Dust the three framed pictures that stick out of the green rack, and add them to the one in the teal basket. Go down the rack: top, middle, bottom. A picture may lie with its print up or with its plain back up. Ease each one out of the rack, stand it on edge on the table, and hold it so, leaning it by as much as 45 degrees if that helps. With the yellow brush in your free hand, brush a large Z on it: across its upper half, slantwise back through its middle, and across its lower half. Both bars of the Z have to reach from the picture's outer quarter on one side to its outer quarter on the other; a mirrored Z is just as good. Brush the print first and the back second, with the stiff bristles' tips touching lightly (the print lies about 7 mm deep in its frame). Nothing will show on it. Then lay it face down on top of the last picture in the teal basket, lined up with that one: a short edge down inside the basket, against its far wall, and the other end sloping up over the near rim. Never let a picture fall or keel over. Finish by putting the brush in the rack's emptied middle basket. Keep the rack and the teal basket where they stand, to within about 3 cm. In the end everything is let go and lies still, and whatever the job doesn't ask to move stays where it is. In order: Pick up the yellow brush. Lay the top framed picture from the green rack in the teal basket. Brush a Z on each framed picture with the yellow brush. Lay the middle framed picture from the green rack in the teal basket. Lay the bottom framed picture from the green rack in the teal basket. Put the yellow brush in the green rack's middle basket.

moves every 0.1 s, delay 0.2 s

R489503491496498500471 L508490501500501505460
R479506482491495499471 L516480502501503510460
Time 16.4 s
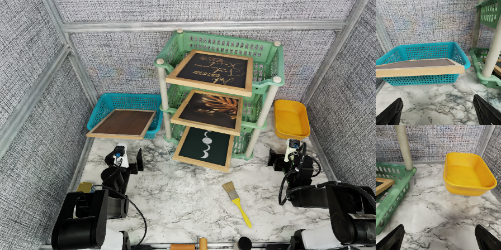C550 R600699377509532594600499491091 L437688373503507600600505497091

R469509473488493499485 L523469503502504514474
R469513469486493499500 L523464505503503516494
R474520470484495499500 L519474504500501515500
R475526469482496498500 L517478502497501516500
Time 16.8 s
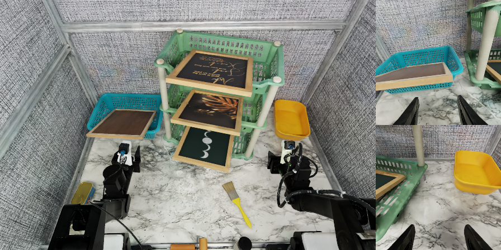C550 R591697372501537593600498500063 L444679374508503600599514492046

R473526469482496498500 L517478500496501517500
R471524468483495498500 L520472499497501518500
R483518476487498498500 L513481500498500514500
R484516478488499498500 L513483498497500514500
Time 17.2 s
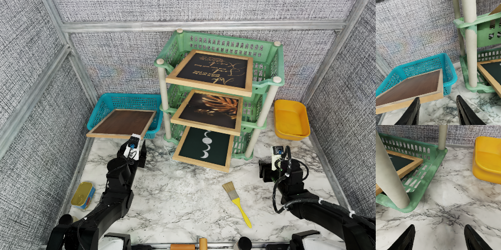C550 R579703364492550586599497511063 L451669374511504599595529488046

R479515479488498498500 L513482497496500515500
R470512477488495499500 L519469495498501517500
R480505485492498499500 L514470496501501513500
R481502486493499500500 L511474494500501514500
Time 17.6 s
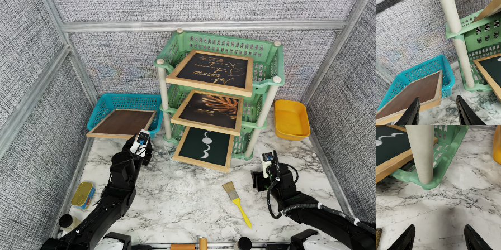C550 R569709355486562577598497520063 L458661373514507599589542484046

R478503484493498499500 L512478493497501515500
R469505480492496499500 L517469491498502517500
R479503487494499499500 L513470492500501512500
R482505487494500499500 L511471491500501513500
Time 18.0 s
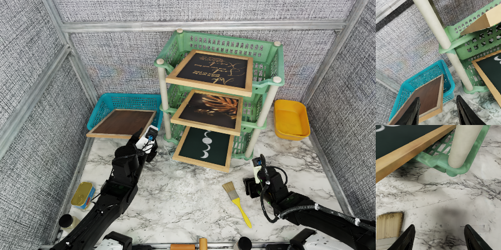C550 R559711349480568570596498528063 L464653371517509598582554481046

R481506485494499499500 L512474490498501515500
R475506482494497499500 L517467488499502517500
R474505482494497499500 L519461487500503518500
R477504484494498499500 L518464487499502519500
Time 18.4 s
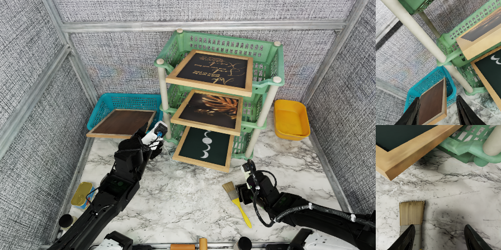C550 R553714343477573565594499534063 L469645369519512597574563478046

R480503486495499499500 L516470488498502519500
R489500492497501499500 L517473489497502519500
R497499498499503499500 L518474489497502520500
R502497502500504499500 L517475490498502519500
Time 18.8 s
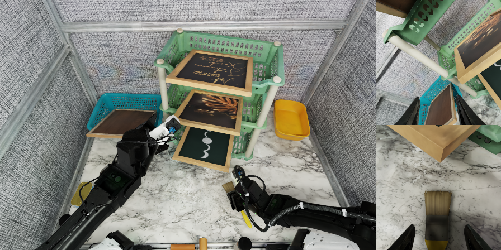C550 R545716337474577558592501539063 L477632365523514596562574475046

R502496503501503499500 L517473490499502520500
R502496503501503499500 L517473490499502521500
R501496503 L517475490499502519500
R500496503 L517474490499502519500
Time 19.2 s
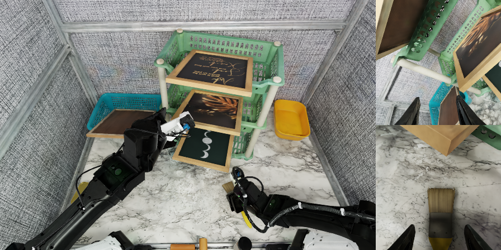C550 R545716337475577558593501538063 L485622362526518595547584471046

R500498502 L517475491499502521500
L516477492500502519500
L518478494501502520500
L519480495501502521500
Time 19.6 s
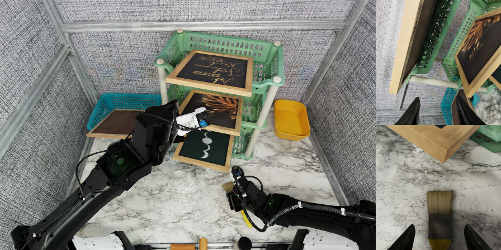C550 R545715338477577560593500536063 L495610359528522594529591470046

L519480497501502519500
L516484498501501518500
L512489499501501516500
L511491500501501514500
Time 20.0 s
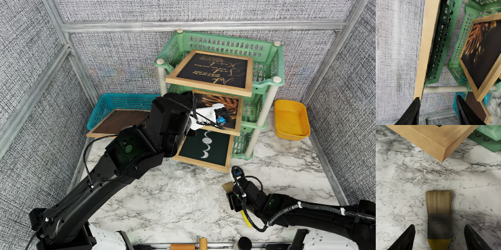C550 R545716338477577560593500536063 L503603358528525593512595471046

L509493500501501512500
L505496500501500509500
L504497500501500508500
L504497500501500507500
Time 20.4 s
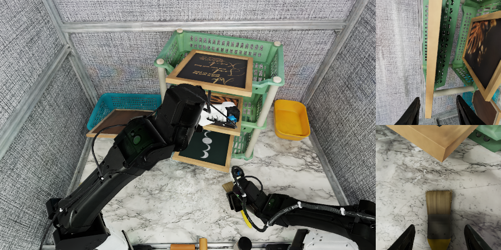C550 R545716338477577560593500536063 L506601358527526593503596472046

L506495501501500506500
L507495501501500505500
L507495501501500505500
L507496500501501505500
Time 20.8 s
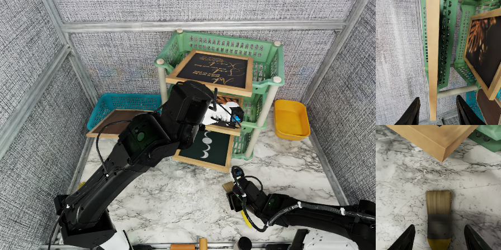C550 R545716338477577560593500536063 L508599359527527593497596473046

L504498500501500504500
L501499500501500503500
hold
hold
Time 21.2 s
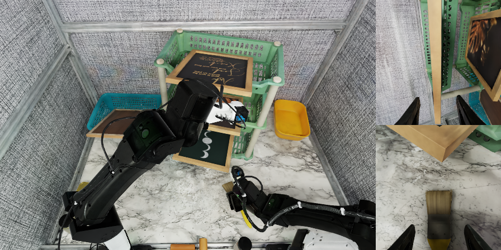C550 R545716338477577560593500536063 L510599359527527592493596473046

hold
R500506501 L502501509
R499513501 L504504518
R499512501 L505503517
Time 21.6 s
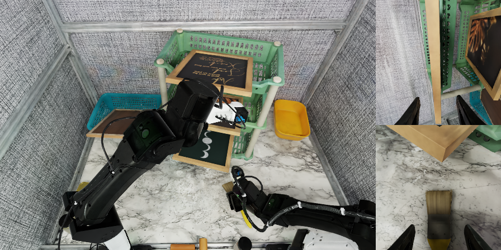C550 R545716338477577559593500536063 L510599359527527592492596474046

R501513500 L506503520
R501509501 L508501518
R501510501501499501500 L507499519501501497500
R501509501 L507498516501501497500
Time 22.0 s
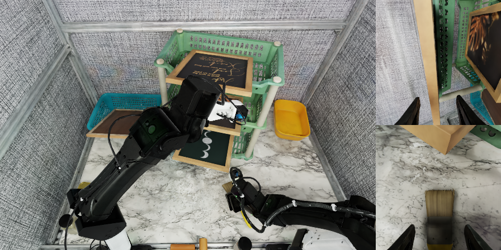C550 R545720338477577559593500536063 L511601364524529593490596473046

R501507500 L506497513502501497500
R501506500 L505495511502501497500
R501506500 L504495511502501496500
R502508499 L504497513501501497500
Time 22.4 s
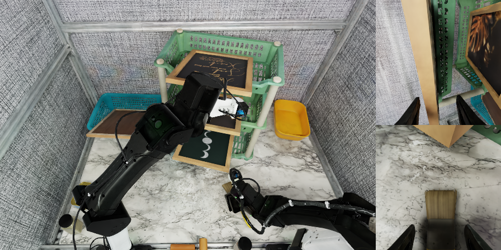C550 R544721339476577560593500536063 L512602367524529593490596473046

R502507498 L504497510501501497500
R503505498 L504496509502501497500
R503504498 L504496508502501497500
R503504498 L503495507502501497500
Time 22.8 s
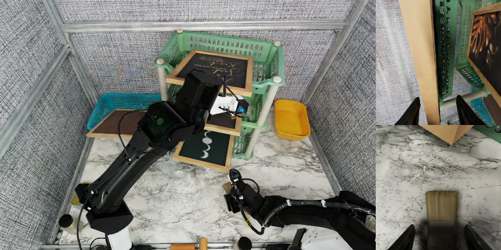C550 R544722339476576560593500536063 L513603370524529593490596473046

R503504498 L502497507501501497500
R503504498 L503498506
R502502499 L503498505
L503498505
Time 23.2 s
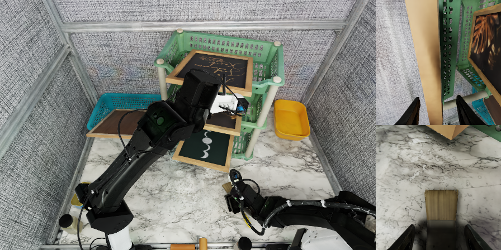C550 R544722338476577560593500537063 L513602371525528593491596473046

L503497505
L502498504
L502498502
L501497500
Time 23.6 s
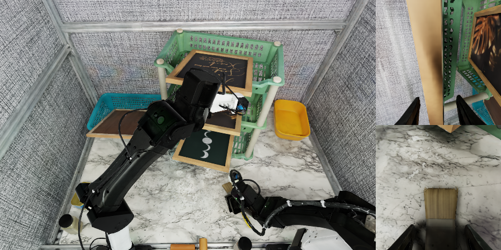C550 R545723338476577559593500537063 L513603372525528593491596473046

hold
hold
hold
R500500500500500500460 L499499500500499500460
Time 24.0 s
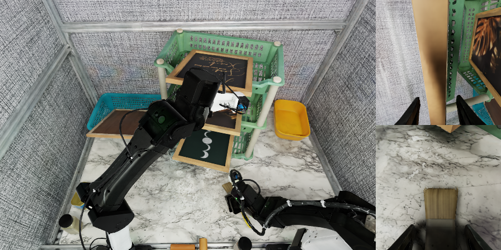C550 R545723338476577559593500537063 L514602372526527593492596474046

R500500500500500500460 L499499500500499500460
R500500500500500500460 L499500500500500500476
R500500500500500500465 L499500499500500500487
R500500500500500500465 L499500499500500500487
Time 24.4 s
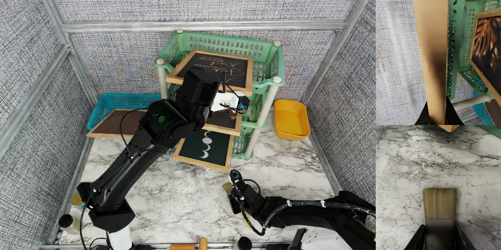C550 R545723338476577559593500537037 L514602372526527593492596474014

R500500500500500500465 L499500499500500500487
L498497496503500499490
L497495493506500498490
R500494500 L496491490509500497490
R500488500 L494487488510499497490
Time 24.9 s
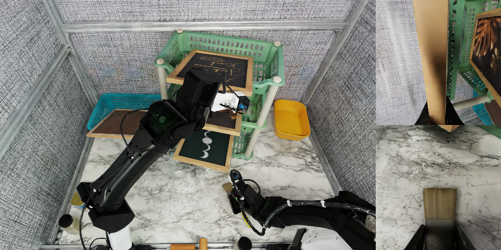C550 R545723338476577559593500537037 L514603372526525593493597476014

R509488500498492501490 L494485489508499497490
R518489501497484502490 L494484490506499498490
R524493499495477503490 L494484491505500498490
R524501491493470501490 L494484491505500498490
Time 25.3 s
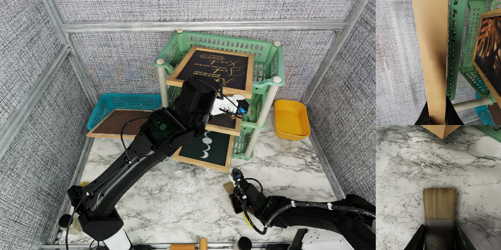C550 R548719340473576559592503539037 L514603372526521594494598480014

R519504486492465501490 L494484491505500498490
R516503484492463503490 L494484491505500498490
R514502482492461504490 L494484492504500498490
R511497483493460506490 L494485494504500498490
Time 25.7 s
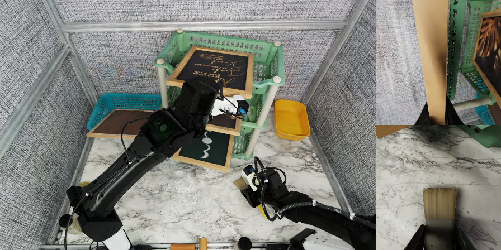C550 R561720341463580547583506555037 L514603371526520594494598481014

R500494487507449497490 L495486497503499497490
R491493487522438490490 L496488499503499496490
R495494485520442494490 L496489500503499496490
R508494488510451499490 L497489500503499496490
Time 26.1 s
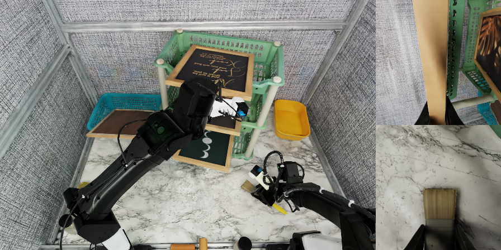C550 R567721340451581532557502582037 L513602369527520594492598482014

R518494492501460504490 L497490500502499496490
R517492489498464507490 L499492501502499496490
R506493483497471508490 L500494502501499497490
R502493478495475508490 L501495501501500497490
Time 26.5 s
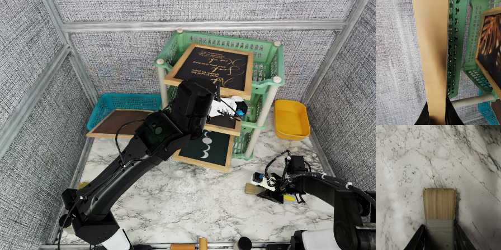C550 R574721342445582518521493597037 L512601369526518595493598483014

R501492479493478508490 L501496501
R503491483492481508490 L501497501
R503491485492485508490 L501498501
R498491483492488507490
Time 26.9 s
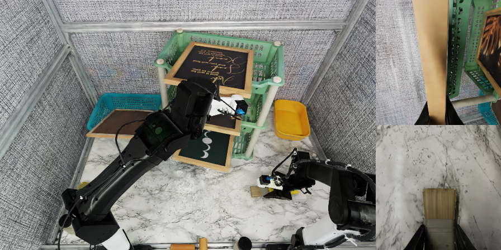C550 R579721341441581505500494600037 L512600369526517595495599484014

R495495483492492507490
R493498484493496506490 L502501500
R493501486493498505490 L502502501
R493500487493500505490 L502503501
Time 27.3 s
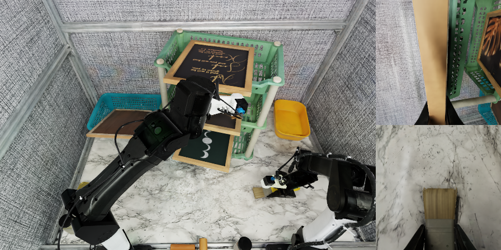C550 R580721340440580499491495599037 L512599369526516595496599484014

R493501488493500505490 L502503501
R493502488493500505490 L502503500
R493500489493500505490 L502503500
R493499489493501505490 L502502500
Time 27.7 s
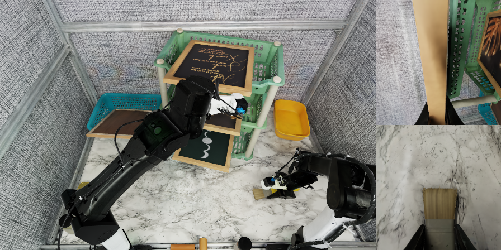C550 R580722339439579498490495599037 L512599369527516595496599484014

R494499488493501504490 L501503501
R494499489493500504490 L501503501
R494499489493500504490 L501502501
R494499489493500504490 L501502500
R495498491495500502490 L501502501
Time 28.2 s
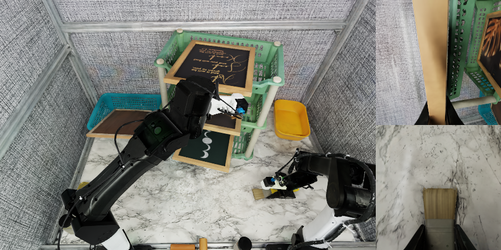C550 R579722339438578497490496599037 L512599369527516595496599484014

R497497493496500502490 L501502501
R497497495 L501502501
R498498498 L501502500
R498498500 L501502501
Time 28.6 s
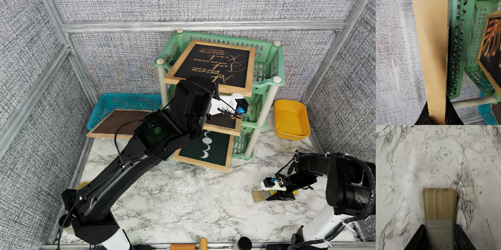C550 R578722337437577493490501600037 L512599369527516595496599484014

L500502501
R500499502 L500502501
R500499502
hold
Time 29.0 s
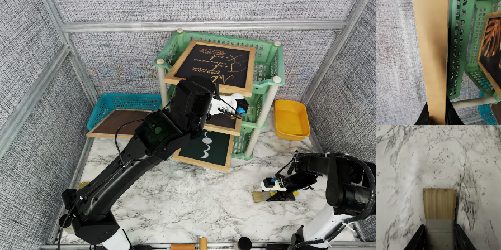C550 R578722336436577493490501600037 L513599369527516595496599484014

hold
R500500501501500500526
R500500501501500499526
R500500501501500499524
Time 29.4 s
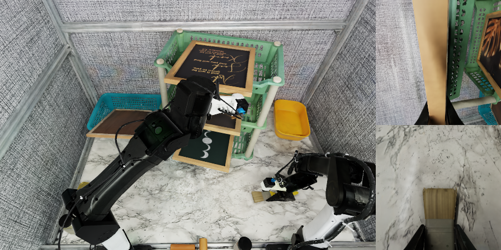C550 R578722336436576493490501600050 L513599369527516595496599484014

hold
hold
hold
hold
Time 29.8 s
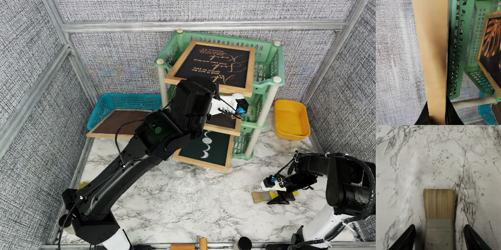C550 R578722336436576493490501600062 L513599369527516595496599484014

R501489501
R501478501
R500476500498504493500
R498479499495508486500
R498490497492511480500
R500499496491514476500
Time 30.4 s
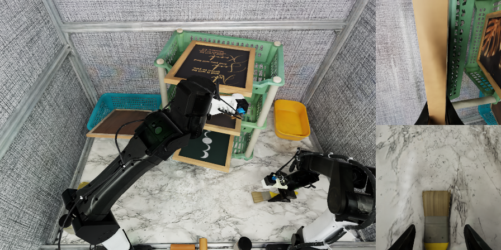C550 R577716337439579497492498600062 L513599369527517595496599484014

R505505497479533481500
R508507499471552486500
R509507501465566490500
R508505502463572492500
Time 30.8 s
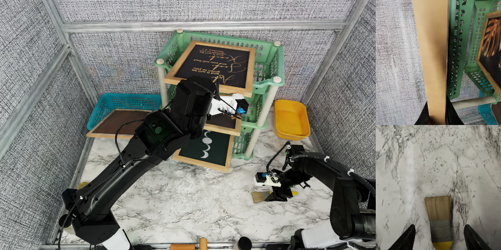C550 R575714336452588495515513598062 L513599369527517595496599484014

R506504502463575493500
R505503503462576494500
R505503503462577494500
R505503503462577494500
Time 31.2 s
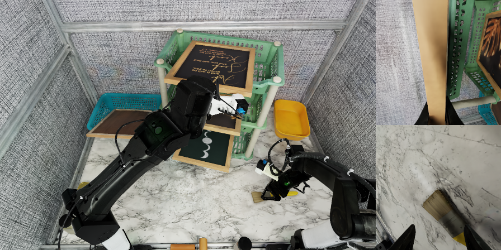C550 R576715336454589495573541555062 L513599369527517595496599484014

R505503503462577494500
R505503503462577494500
R505503503462578494500
R505503503462578494500
